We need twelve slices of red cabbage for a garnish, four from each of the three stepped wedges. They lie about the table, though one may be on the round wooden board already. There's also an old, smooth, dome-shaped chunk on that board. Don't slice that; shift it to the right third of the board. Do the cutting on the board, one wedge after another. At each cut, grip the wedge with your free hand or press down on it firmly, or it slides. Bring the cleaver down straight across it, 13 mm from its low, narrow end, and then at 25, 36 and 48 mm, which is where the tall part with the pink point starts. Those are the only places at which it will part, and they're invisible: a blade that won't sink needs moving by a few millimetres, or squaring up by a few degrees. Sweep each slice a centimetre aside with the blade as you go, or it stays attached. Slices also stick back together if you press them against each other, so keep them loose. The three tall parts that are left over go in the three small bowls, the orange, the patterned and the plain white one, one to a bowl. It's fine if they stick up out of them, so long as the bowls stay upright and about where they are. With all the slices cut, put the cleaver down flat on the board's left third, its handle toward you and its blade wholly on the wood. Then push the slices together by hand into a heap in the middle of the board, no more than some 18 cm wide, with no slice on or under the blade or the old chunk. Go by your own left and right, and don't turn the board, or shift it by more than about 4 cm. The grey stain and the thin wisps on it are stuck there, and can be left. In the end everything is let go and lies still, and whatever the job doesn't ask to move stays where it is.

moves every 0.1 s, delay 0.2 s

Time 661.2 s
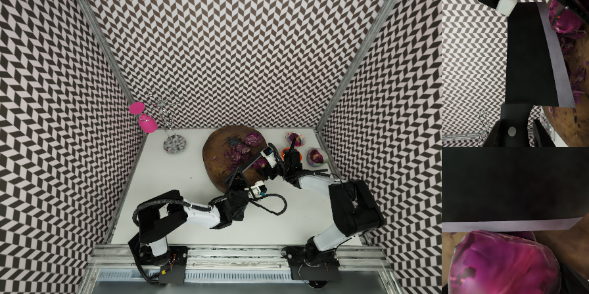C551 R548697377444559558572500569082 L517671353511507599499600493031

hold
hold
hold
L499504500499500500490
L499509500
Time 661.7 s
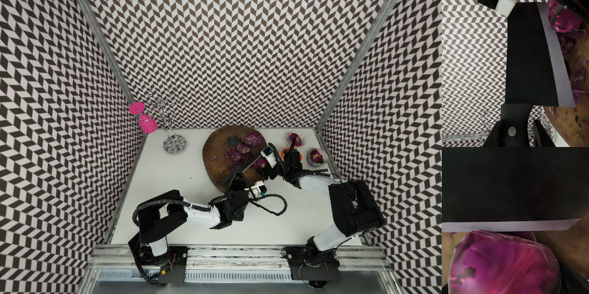C551 R548697377444559558572500569082 L517671353511507599498600493031

L499517500
L499524500498500501490
L498530500497500502490
L497532499497500502490
L496532499497500502490
L495536498496501503490
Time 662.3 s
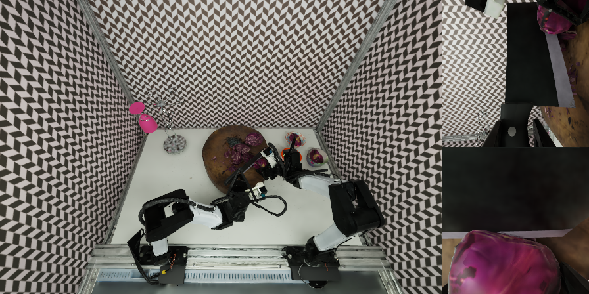C551 R548697377444559558572500569082 L518675354511507599498600493031

L495536498496501505490
L494534497495502507490
L494529497495502508490
L494525497496502508490
L492523500496502508490
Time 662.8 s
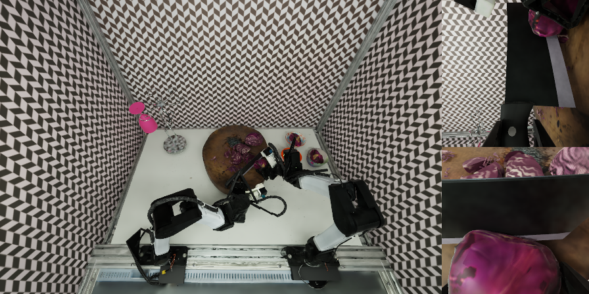C551 R548697377444559558572500569082 L519679354510507599502600493031

L490522502496502508490
L489520503496502507490
L488518504496502507490
L481515511496502507490
L473513517497501507490
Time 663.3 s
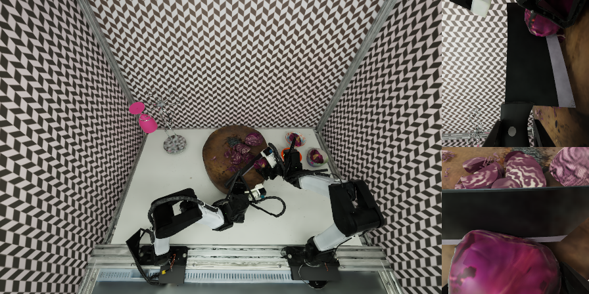C551 R548697377444559558572500569082 L518680354511507599502600493031

L474508515497500506490
L480499509499499504490
L494487497
L501479490500502501490
L502467490501502500490
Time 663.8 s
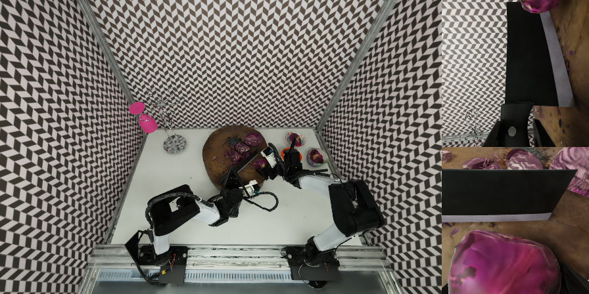C551 R548697377444559558572500569082 L513682360510509599498600491031

L502457493502501499490
L499467498
L496481499
L496497499
L496504499498500504490
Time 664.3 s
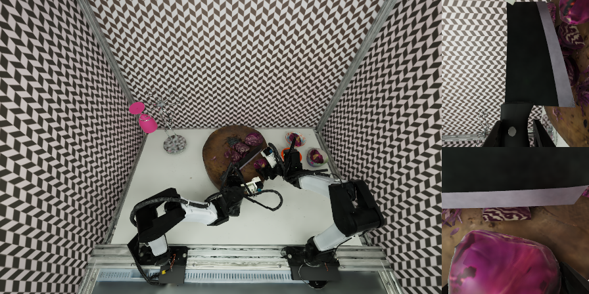C551 R548697377444559558572500569082 L514669357512505599502600494031

L497503498498500503490
L497501498
L497500499
L498498499
L498498499
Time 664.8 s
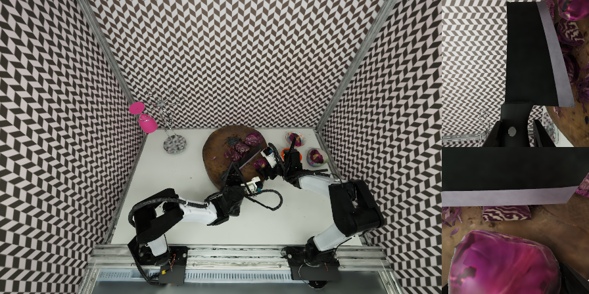C551 R548697377444559558572500569082 L514670357511507599498600493031

hold
hold
hold
hold
hold
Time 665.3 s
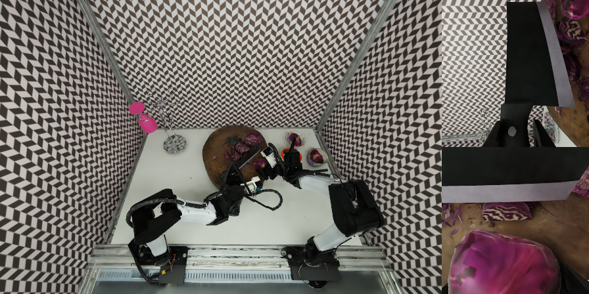C551 R548697377444559558572500569082 L514669357511507599498600493031

hold
hold
hold
hold
hold
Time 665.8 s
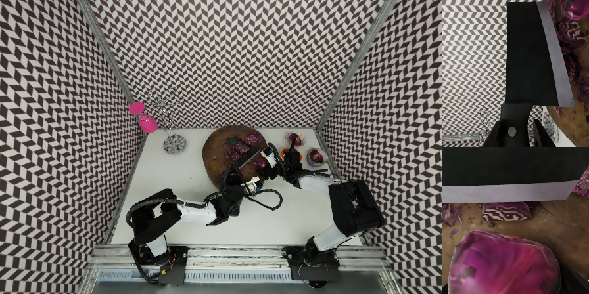C551 R548697377444559558572500569081 L514669357511507599499600493031

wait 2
L500491501
L499483502499499499490
L493481510494496494490
L488482519489492488490
L485485525485489484490
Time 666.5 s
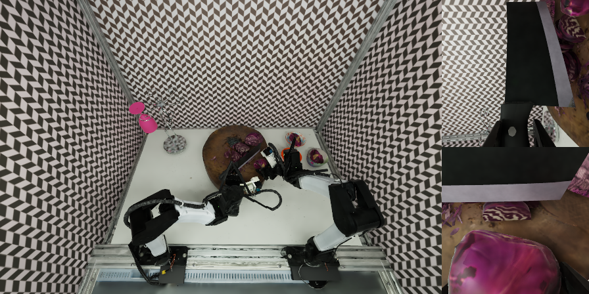C551 R548697377444559558572500569081 L513668357511509599498600491031

L481493528482488483490
L480502526481489483490
L481507523480489484490
L481507522480489483490
L481504522481489481490
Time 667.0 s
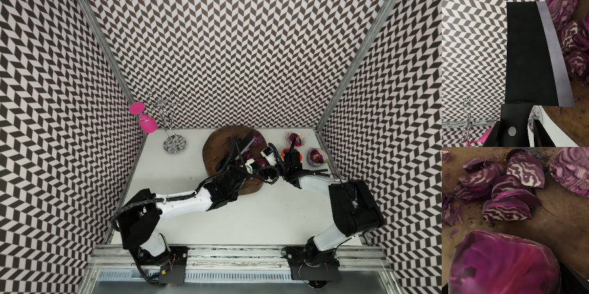C551 R548697377444559558572500569081 L506661366500523597522595477031

R500491500 L481505523482488480490
R500483500 L481508523482488481490
R509472506496501499500 L484511522483489482490
R517464512494502497500 L485513521484490483490
R517469511493502497500 L490513515487492487490
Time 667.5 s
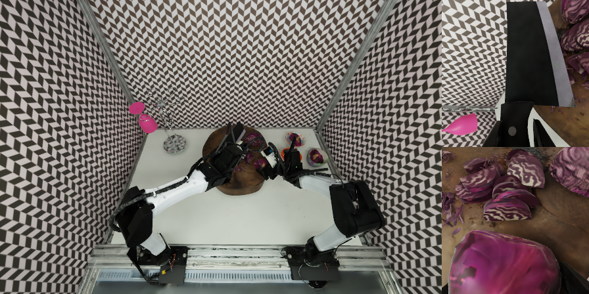C551 R548695377444560557572501569081 L498658376495542591550579466031

R528485507491503495500 L491511514488493487490
R534502502489503493500 L492509514490493487490
R539508504488504493500 L491507517490493486490
R541509508490504493500 L489506519492492486490
R540512510490504493500 L489506519492492485490
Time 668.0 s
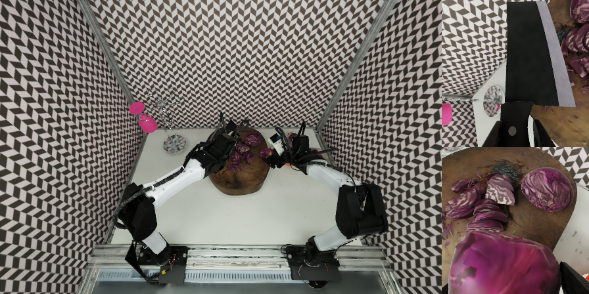C551 R557683384449564558576501565081 L493660381495555583568563463031

R539515508490504493500 L490507518492493485490
R540516509490504493500 L489510517493493485490
R541517510489505493500 L488513516495493484490
R541518511489505492500 L488514516496493484490
R540523511487506492500 L490525510496494483490
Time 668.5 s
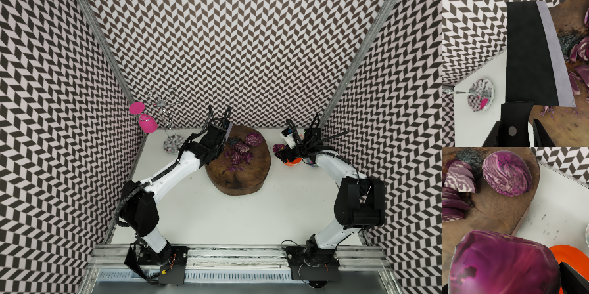C551 R574683390459571557581500558081 L486661387497562578583545467031

R539528510485506492500 L492535505497494483490
R538531509483506492500 L493539500497495483490
R529539504485505493500 L497535497498493480490
R519546498488503495500 L500526499500491476490
R509540492491501497500 L503509503503492480490
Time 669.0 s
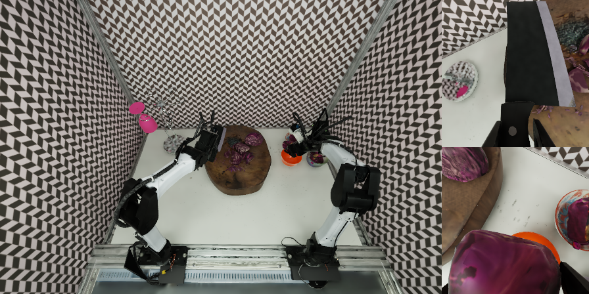C551 R589688398469579553586499551081 L480676387501570572593527473031

R505539492493500498500 L505509504503492481490
R504536493494500498500 L505510504503493482490
R504535495495500498500 L503514502502493484490
R504533495495500498500 L501513502501494487490
R504527494496500499500 L501509505502496491490
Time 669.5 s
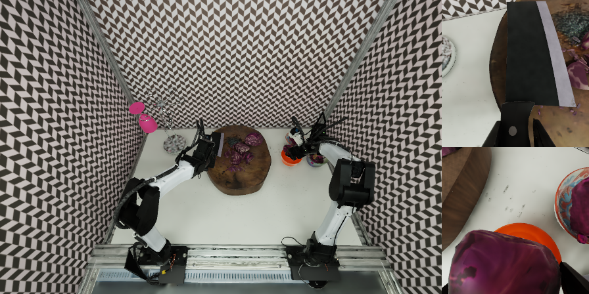C551 R592697398472583549587500549081 L480687384508571570598505483031

R503522494496500499500 L502506508504498493490
R503518494496500499500 L502506508504499496490
R503517494496500499500 L501508507503500498490
R503518493495500499500 L500509507
R503518492495500499500 L500511507
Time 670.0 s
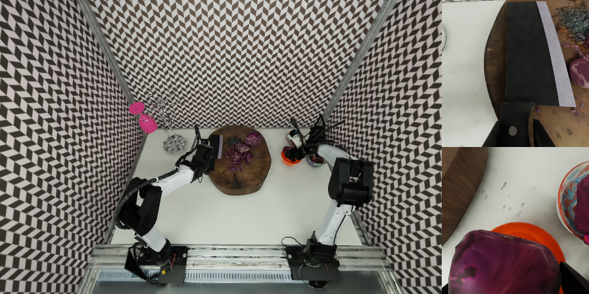C551 R592700399473583549587499549081 L481691383511570570599496489031

R502517492495500499500 L500513506
R502512494496500499500 L500514506500501500490
R501505497 L500514506
L499512505
L499510505
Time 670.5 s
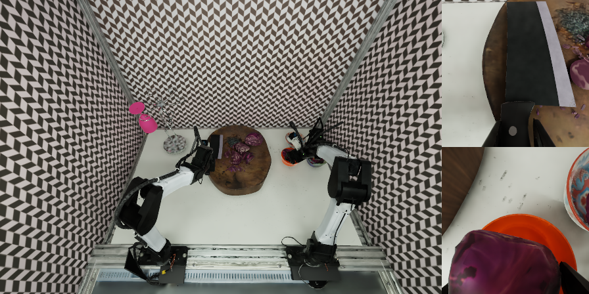C551 R592704397473585546587501549081 L481693383512568572599494489031

L499509505
L499508505
L499508505
L499507504
L499504503
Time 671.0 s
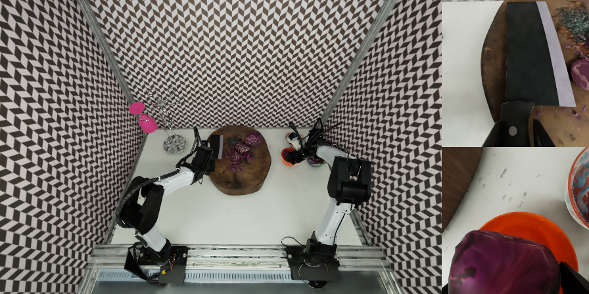C551 R592705397473585545587501550081 L481694384512569572599494489031

R500498501 L500503501
R500498501 L500502500
R500498501
R500498501 L500502499
R500498501 L500502499
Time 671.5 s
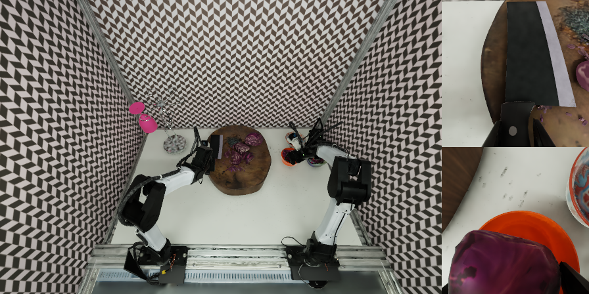C551 R592705396473585545587501550081 L481695385512568572599494489031

R500498501
R500498501 L500502499
R500498501 L500501499
R500498501
R500498501
R500498501
hold
R500498501
hold
L500501498
L500502499
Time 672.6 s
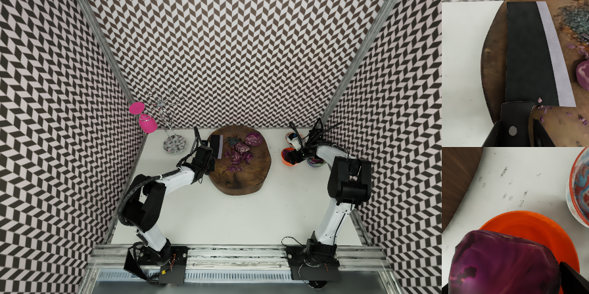C551 R592705396473585545587501550081 L481695385512568572599495488031

L500501499
R500499501500500500514 L500501496
R500499501500500500513 L500502493
R500499501500500500509 L500502490499501500490
L500502487
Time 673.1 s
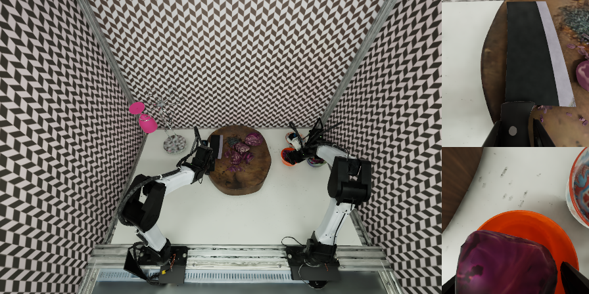C551 R593705397473585545587501550089 L481695385512568572599495488031

R500493498 L499503488
R500483498 L499504488
R500469499 L499505488
R500458498 L499505489
R499465495 L499505489
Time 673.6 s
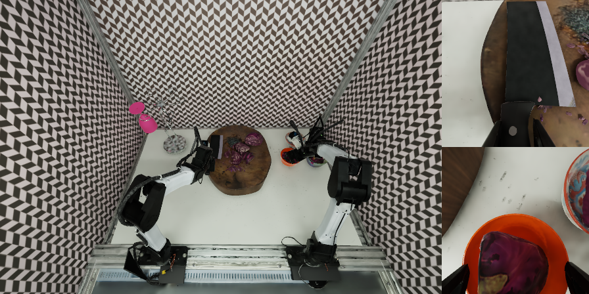C551 R593702398473585545587501550093 L481695385512568572599495488031

R494464490 L499505489
R489467486496500501500 L499505489
R488472486496499500500 L499504489
R478479484496499500500 L499504489
R465488478494499499500 L499504490
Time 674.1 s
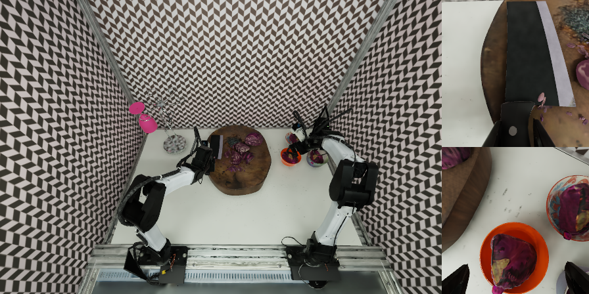C551 R593687398474584547587499550093 L481695385513568572599495488031

R456493475493499499500 L499502494
R467498479493500499500 L498501497
R471504477492500498500 L498500499
R471510476491501497500
R465513474490500496500
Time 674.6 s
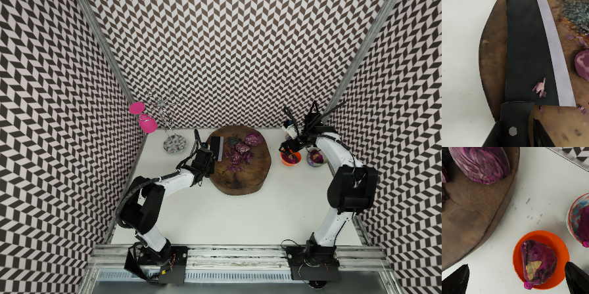C551 R579680394472585544584500554093 L481696382513569571599495487031

R470511477492499497500
R470510477492499496500
R472512477491499495500
R467513475490499494500
R473511478492499495500
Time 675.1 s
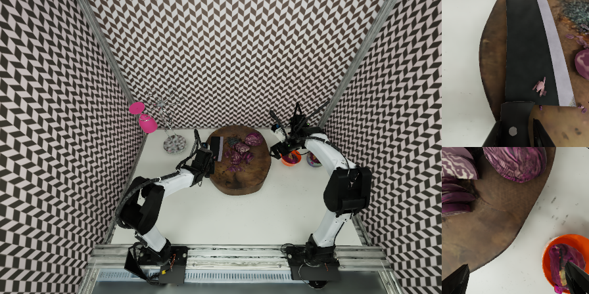C551 R566682388473589537582501557093 L481696382513569571599495487031

R472511480493499495500
R474511483494499495500
R474512484495499495500
R474512485495499496500
R482511489496500496500
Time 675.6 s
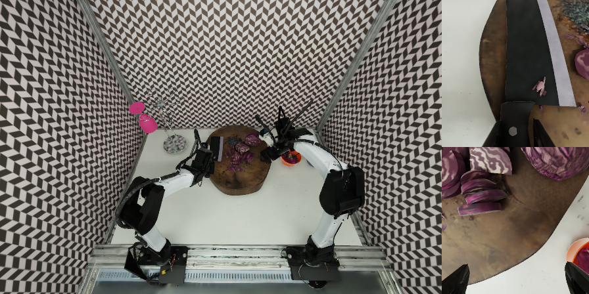C551 R553684382475592530579501561093 L481696382513569571599495487031

R488511492496501496500
R490512493496502496500
R489512493496501497500
R489512494496501497500
R490512495496501497500
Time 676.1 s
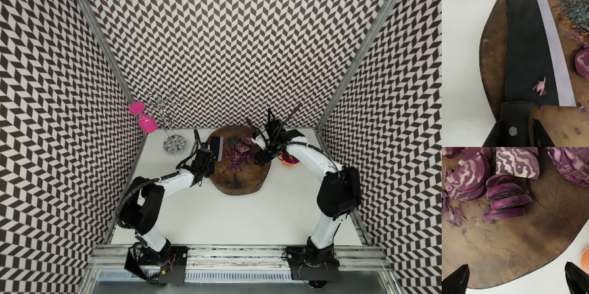C551 R546684379476593529578500563093 L481696382513569571599495487031

R491512495496501496500
R491512495496500496500
R491512494496500496500
R494512495496501497500
R497512496496501497500
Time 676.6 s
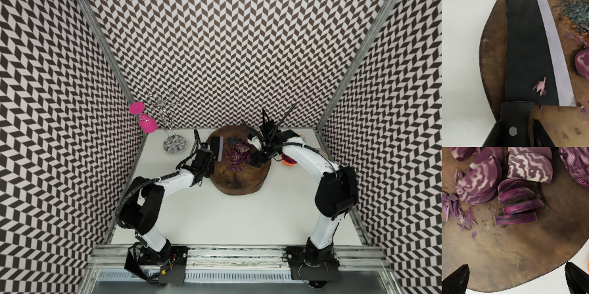C551 R542684378477593528577500564093 L481696382513569571599495487031

R499512497497501497500
R500512497497501497500
R500512497497501497500
R500512497497501497500
R499511497497500498500
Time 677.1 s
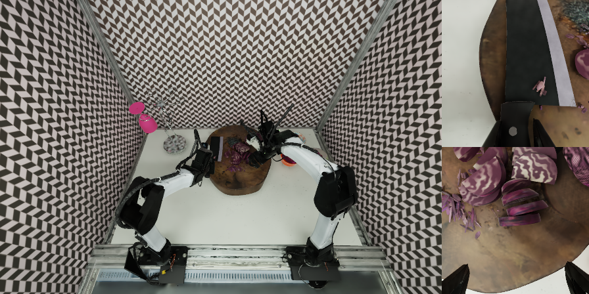C551 R541684377477593528577500564093 L481696382513569571599495487031

R500508497497500498500
R501505498
R501502498
hold
hold
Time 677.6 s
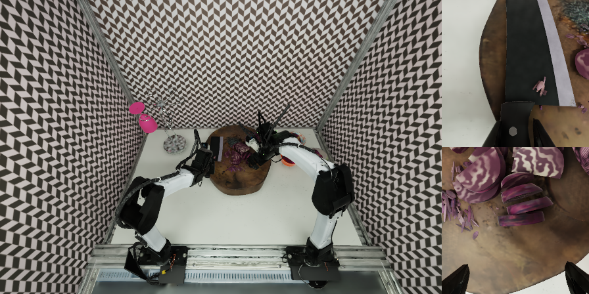C551 R541687377480595525577500563093 L481696382513569571599495487031

hold
R500499501501500501460 L500500500500501500535
R500499501501500501460 L500500500500501500535
R499499501501500500460 L501500500500501500529
R499499501501500500471
